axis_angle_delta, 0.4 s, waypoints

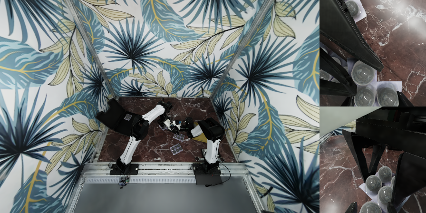R 304 -38 73, 8 98 -17, 100 -9 -2, 34. L 322 -1 79, -21 -14 -97, -63 78 2, 50. Camera -103 63 900, 62 -2 -78, -1 -100 2

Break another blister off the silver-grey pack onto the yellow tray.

right position: 0.1 0.0 0.1; rotation: 0.02 -0.51 -0.86 0.2; gripper: 2.9
left position: 0.0 0.0 0.0; rotation: 0.63 0.78 -0.01 0.1; gripper: 4.7
